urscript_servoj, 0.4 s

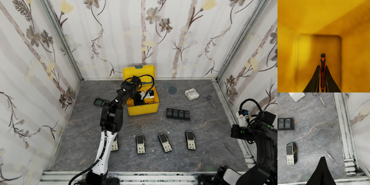R joints -39 65 48 -50 -16 -23, 225 -422 139, 46 -1 -89, -19 -98 -8, 0. L joints -19 147 130 -60 26 59, 492 60 42, 5 -45 -89, -99 -13 1, 12. Camera -100 94 904, 63 0 -78, -2 -100 -2
servoj([-0.6751, 1.1264, 0.8292, -0.8778, -0.2791, -0.4041]) # right
rq_move(255) # right
servoj([-0.3308, 2.5619, 2.2726, -1.0485, 0.4453, 1.0304]) # left
rq_move(222) # left

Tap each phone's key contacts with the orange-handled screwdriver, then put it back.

servoj([-0.3412, 2.5965, 2.2720, -1.0308, 0.4337, 1.0218]) # left
rq_move(255) # left
